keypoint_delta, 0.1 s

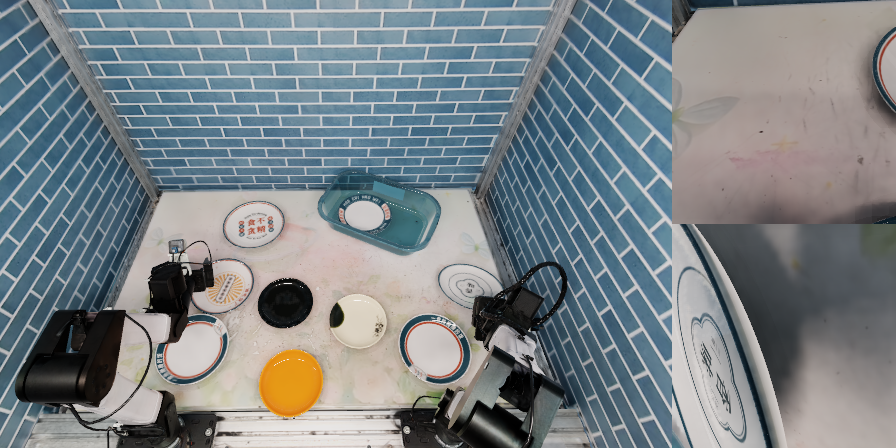R 366 832 395, 6 76 65, -9 66 -75, 5. L -404 792 512, -22 38 90, 97 13 19, 93. Camera 893, 0 77 63, 100 0 0

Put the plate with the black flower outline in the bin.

R499428524484496503488491511 L500500500
